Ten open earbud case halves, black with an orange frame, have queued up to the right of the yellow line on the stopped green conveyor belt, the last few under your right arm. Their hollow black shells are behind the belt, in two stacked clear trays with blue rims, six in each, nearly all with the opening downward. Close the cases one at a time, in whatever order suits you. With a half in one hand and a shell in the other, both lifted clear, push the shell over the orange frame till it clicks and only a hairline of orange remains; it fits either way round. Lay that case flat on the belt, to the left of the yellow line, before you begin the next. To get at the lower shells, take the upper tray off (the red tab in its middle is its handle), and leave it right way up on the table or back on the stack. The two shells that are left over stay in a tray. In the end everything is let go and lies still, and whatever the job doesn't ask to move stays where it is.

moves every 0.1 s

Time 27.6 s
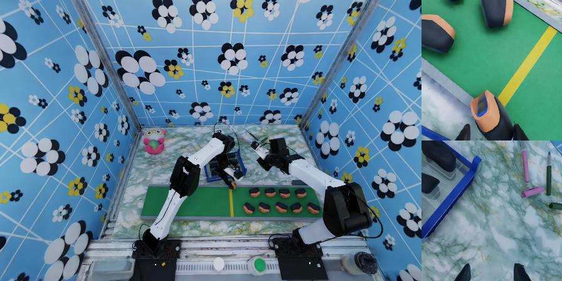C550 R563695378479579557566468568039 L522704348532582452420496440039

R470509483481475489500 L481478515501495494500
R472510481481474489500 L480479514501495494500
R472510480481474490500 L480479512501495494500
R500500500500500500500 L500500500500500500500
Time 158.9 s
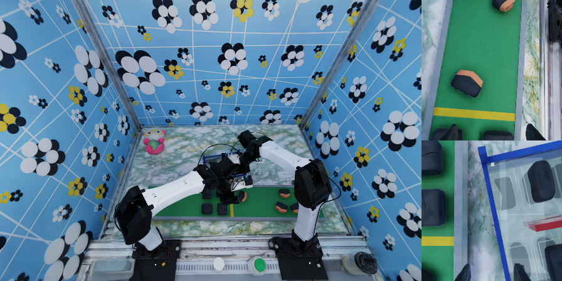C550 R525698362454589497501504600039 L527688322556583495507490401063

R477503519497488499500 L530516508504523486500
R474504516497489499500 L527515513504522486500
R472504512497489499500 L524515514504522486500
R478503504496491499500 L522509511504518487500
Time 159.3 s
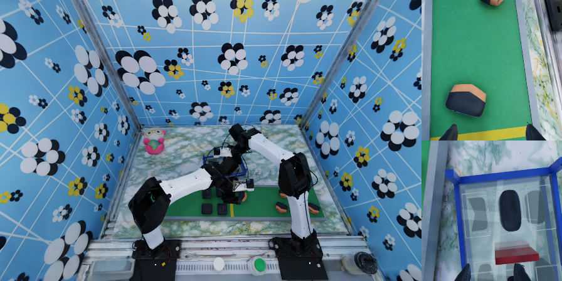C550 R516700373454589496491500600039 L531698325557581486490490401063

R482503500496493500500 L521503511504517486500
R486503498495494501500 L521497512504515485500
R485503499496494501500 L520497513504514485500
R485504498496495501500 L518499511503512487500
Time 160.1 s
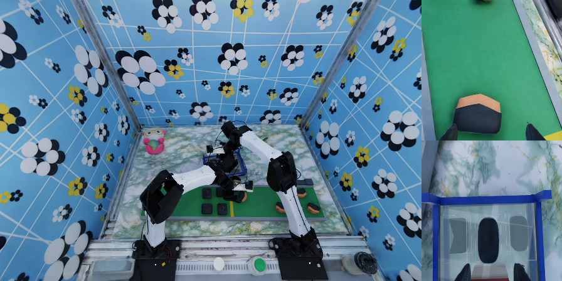C550 R508701379453588495485498599039 L533704329560577479474495404063

R491502494496496501500 L515495507501508489500
R491503494495496501500 L515495508501508490500
R494503492495497500500 L514494506501507490500
R497502490495498500500 L513492505500505490500
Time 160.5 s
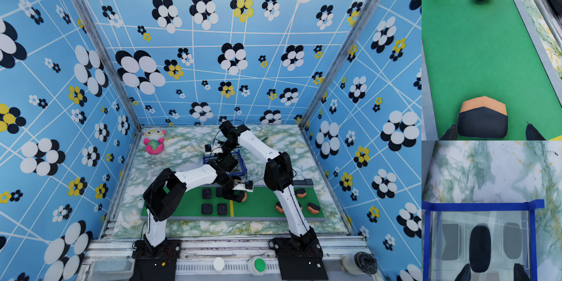C550 R505702380451587495483497598039 L534706330560576478469496405063

R499501488495498499500 L511491504500504491500
R499501489495498499500 L511491504500504491500
R499501489495498499500 L511492503500504492500
R499500489495498500500 L511491503499504492500
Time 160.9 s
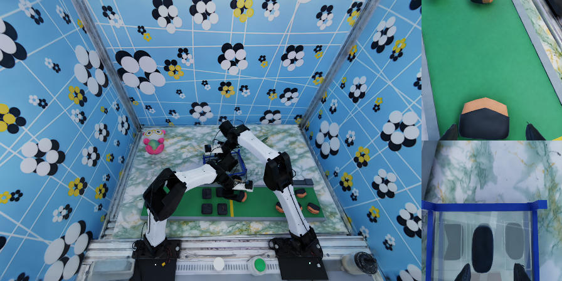C550 R505702380452587493482498598039 L535706331562575477468497405063

R499501491496498500500 L510492503499503493500
R500502493497499500500 L508494502499502494500
R500501497 L504496500500501497500
L502498499
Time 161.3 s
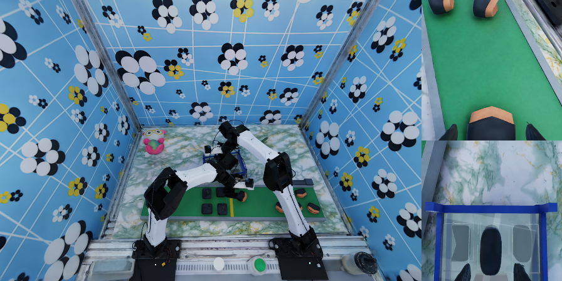C550 R505702378452587490481501598039 L537704331566572476466499406063

hold
hold
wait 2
R500506500 L498505501500502500500
R499513499500502500500 L496509502500503500500
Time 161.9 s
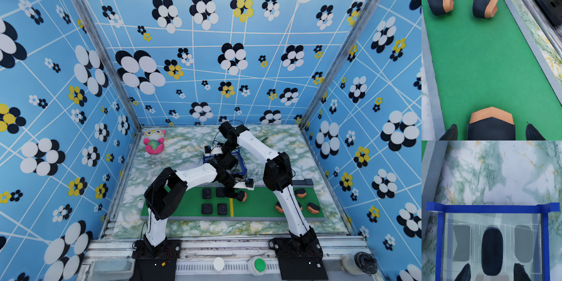C550 R505703377452587489481502598039 L537704331566571475465499406063

R500513498 L496509502
R499510499 L496511502
R498503503502502501500 L498511501
R499503503502502501500 L498512500
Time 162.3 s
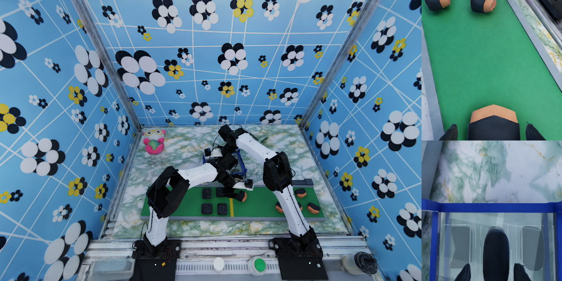C550 R505708376453587488481503598039 L537707332565571474464500407063

R500504502 L497514500
R500503501 L496512498
R500502501 L495514497
R500503501 L494515497
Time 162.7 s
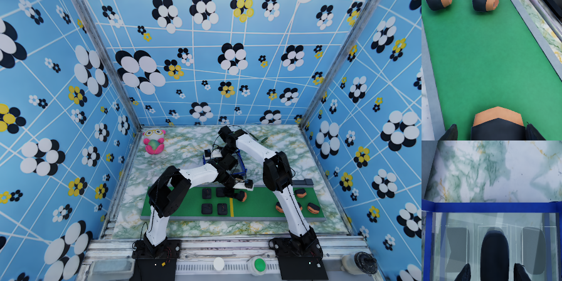C550 R505710377453587489482503598039 L538708333566571475463501407063

R501503501 L494516497498500502500
R500501501 L494515496498500502500
R501501501 L494513496498500502500
R501500500 L493511496
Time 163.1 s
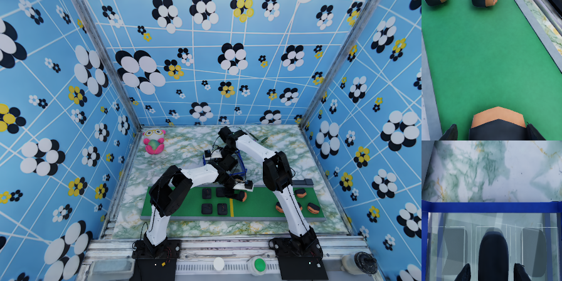C550 R505711377452587489482502598039 L538710333566571475463501407063

L494510496
R501498500 L493509496498499502500
R501498500 L493509496498499502500
R501497500 L493509496498499502500
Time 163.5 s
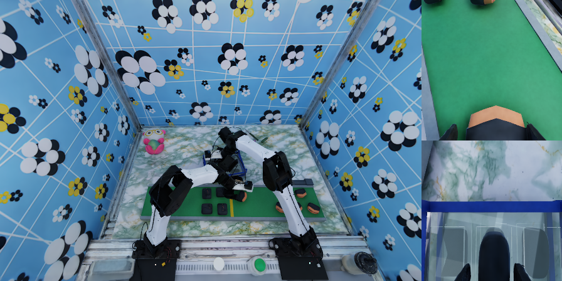C550 R505712377452587489482503598039 L537711332566571474463500407063

R501496500 L495507498
R501495501 L497503500
R501495500
R501495500
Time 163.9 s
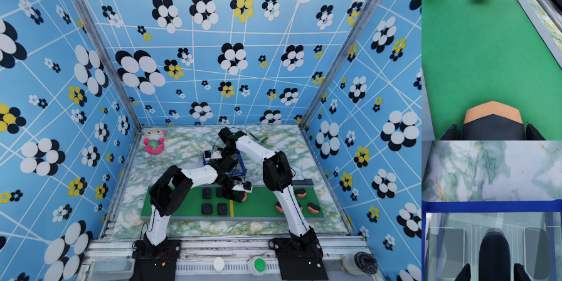C550 R505712377452587489483503598039 L536712332565571474464499407063

R501495501
R500495501
R500495501
R500495501
R500495502
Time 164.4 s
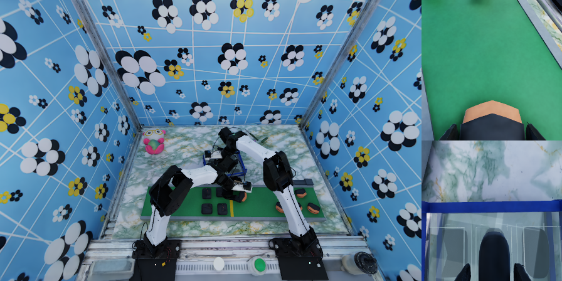C550 R505712377452587490483502599039 L536712332565571474464499407063

R501495502
R501496502
R500497502
R500497502
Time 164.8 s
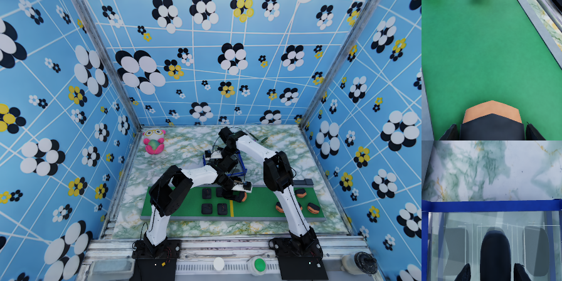C550 R505711376452587489483503599039 L536712332565571474464499407063

R500497503
R500497503
R500497503
R500498502
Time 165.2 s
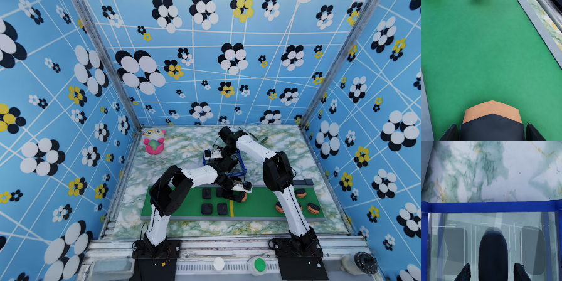C550 R505710377452587490483502599039 L536712332565571474464499407063

hold
hold
hold
R500501500501500500473 L500500500500500500475
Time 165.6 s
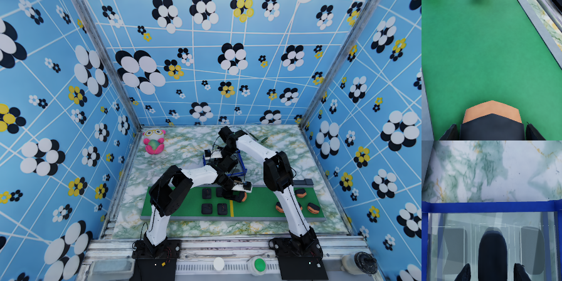C550 R505710377452587490483502599032 L536712332565571474464499407058

R500501500501500500473 L500500499500500500475
R500501500501500500486 L500500500500500500486
R501501499500500500489 L500500500500500500486
R501502499500500500489 L500500500500500500486
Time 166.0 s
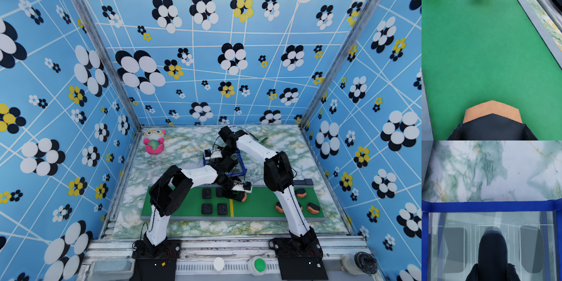C550 R505710377452587491483501599024 L536712332565571474464499407052

R500502499500500500489
R500496500 L500495500
R500490500 L500489500
R500480500 L500480500
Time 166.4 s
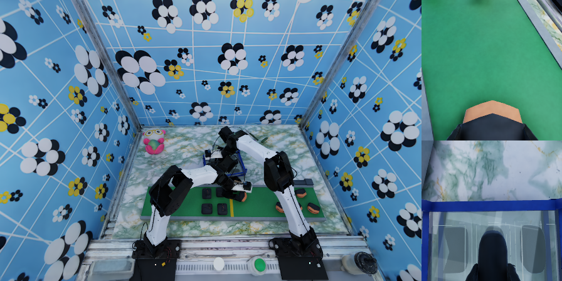C550 R505710377452587490483502599024 L536712332565571474464499407052

R499471501 L500471500
R500467500495506503490 L499465501500498500490
R502470497489512504490 L499459504502496498490
R505477492483517506490 L497459505504493496490
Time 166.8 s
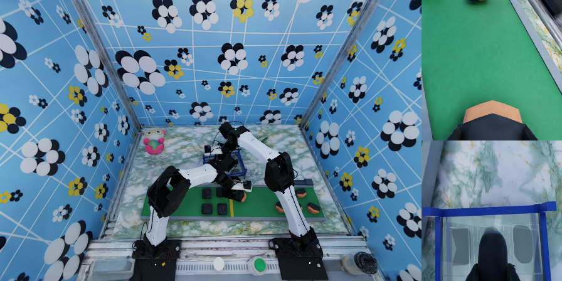C550 R505702377451587492486501599024 L535709331563572472465495407052

R505479490480520508490 L495462507504491496490
R506480489479521510490 L491470508504488496490
R505482488478522511490 L488478509504485497490
R502485487479521511490 L487481510505483496490
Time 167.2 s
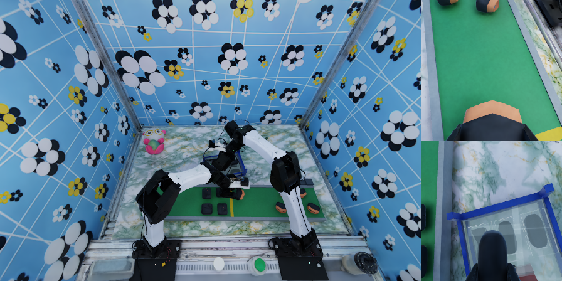C550 R509697374443581487508521597024 L531702330567571479476495403052

R500487488480521512490 L488480513506482495490
R500488489481521513490 L489478515508481493490
R500487490481521514490 L489478517508480492490
R500487491482521514490 L488480518508479491490
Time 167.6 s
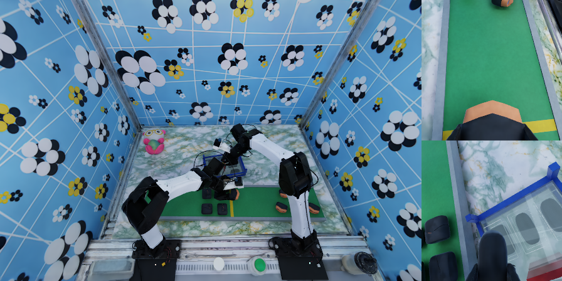C550 R511695368435574486526540588024 L524701330571570491492495400052

R499486491482520514490 L488480519509478490490
R499487489483519514490 L488480521509477489490
R499488489483519515490 L489479522510477488490
R500488488482519515490 L489478524510477487490
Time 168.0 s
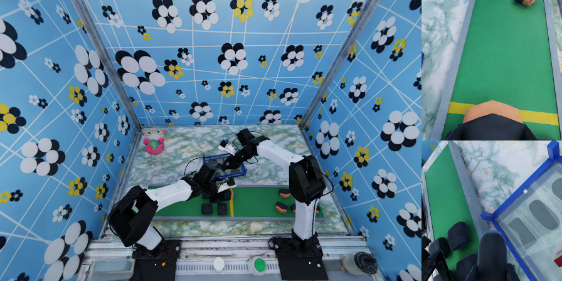C550 R514693362426566488539556573024 L518702331574567507512496401052

R500487489483518515490 L489478525511477486490
R499487489483517515490 L488477526511477485490
R499487488483516514490 L488476526511476485490
R498488488483515514490 L489474527511477485490
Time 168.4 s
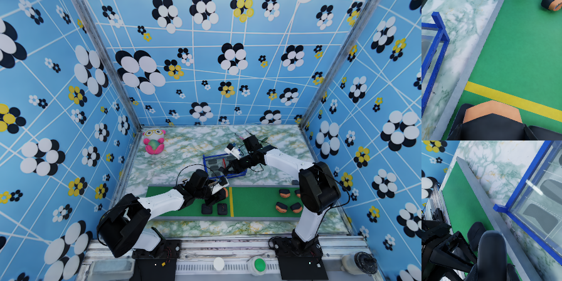C550 R516692355419558492545571554024 L512704333576561523532496405052

R497488489485513513490 L492472527512479485490
R497489492487511512490 L494472527512482486490
R496490499492507509490 L498472524511487489490
R495491500494505508490 L499472522511489490490
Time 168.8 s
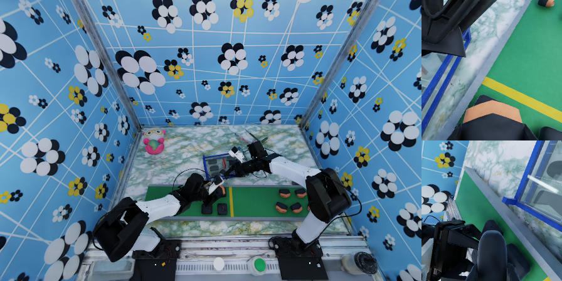C550 R517691351414551495546580539024 L509703336575556535545496411052

R496493499494504507490 L499472520511490490490
R497495495494503507490 L497475518510490491490
R498494494494503507490 L496476517510489491490
R497493494494503507490 L496475517510489491490
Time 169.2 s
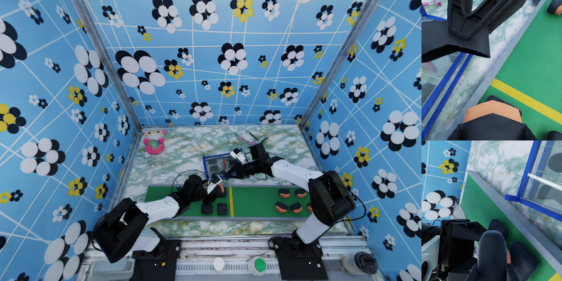C550 R517690349413548497545584531024 L507703337574553541551495414052

R497493495495503507490 L496474517510490491490
R496494499497502506490 L499474516510492492490
R496495502499500505490 L501474516510494493490
R496496503500499504490 L502475514510495493490
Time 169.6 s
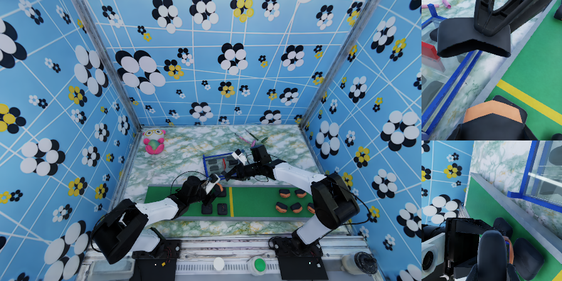C550 R518689348411546498544586526024 L506703338574551545555495416052

R497497502500499504490 L502476513509496494490
R497497502500499504490 L502477512509496495490
R497498502500499503490 L502478512509497495490
R498500501 L502479510508497495490
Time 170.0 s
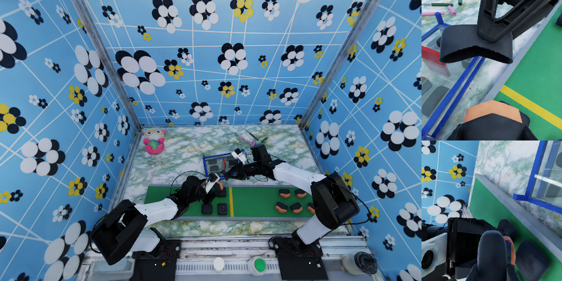C550 R517688348410543498541587527024 L506700339574547548556497417052

R499502501 L502484508506498496490
R500504501 L501491505503499498490
R500504501 L501496502
R500505500
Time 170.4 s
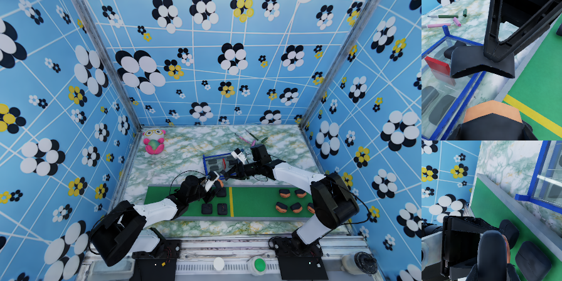C550 R517688348410543497540587527024 L506697341574543551557498418052

R500504500
R500502500
hold
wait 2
R501501499499500499490 L501496502501500500490
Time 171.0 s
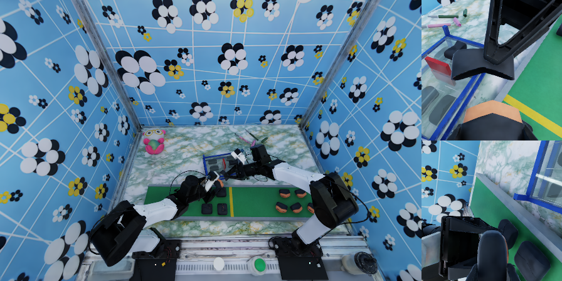C550 R517688348410543497540587527024 L507697341574543551557498418052

R501502498497501499490 L502494502
R501501498497501499490 L503493504501500499490
R501501498497501499490 L503495504
R501501498 L503498503
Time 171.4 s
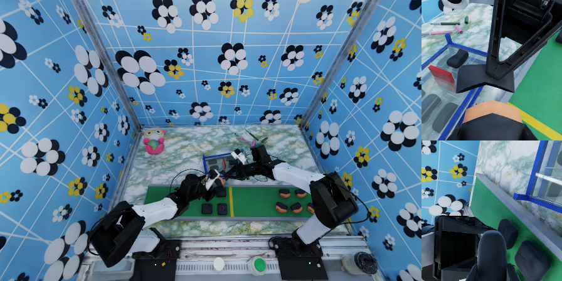C550 R517688348410543497541588526024 L508694342575540552557499418052

R502501498 L502500503500500500490
R502501498 L502501502
R501501499 L502503502
L502502502
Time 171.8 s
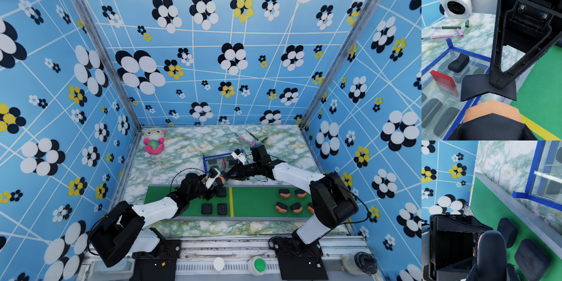C550 R517689348410543496541588524024 L508692343576539552557500418052

L502503502
L501506501
L500507500
L500508499
L500508500
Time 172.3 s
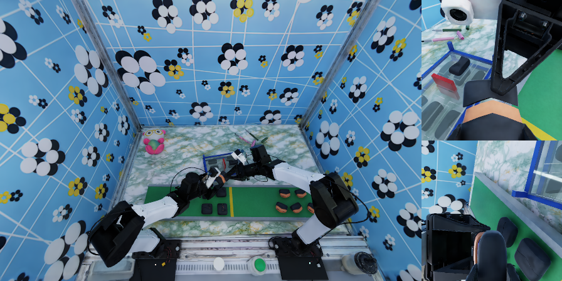C550 R517689348410543496541588524024 L509692343576539553557500418052

L500508500
L500506499
L500503499
hold
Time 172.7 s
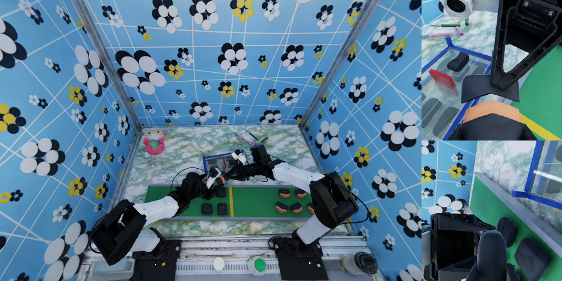C550 R517689348410544496542588524024 L509694343575540552557499418052

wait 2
L501499501
L502498502
L503498502
L503497503501500499490
L502498503
